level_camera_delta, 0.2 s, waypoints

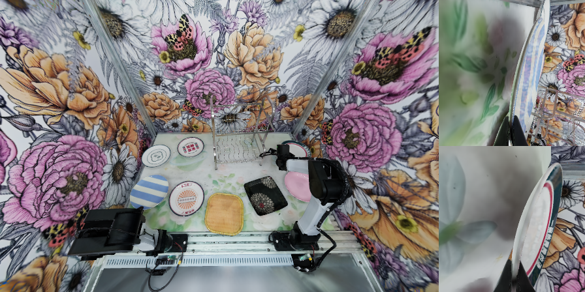R 457 731 518, 61 57 56, 38 -82 42, 6. L -391 724 196, 11 47 88, 5 -88 47, 4. Camera 796, 0 76 65, 100 0 0

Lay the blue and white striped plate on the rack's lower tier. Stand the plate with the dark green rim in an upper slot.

R500475504507503497494 L496486503507498498496
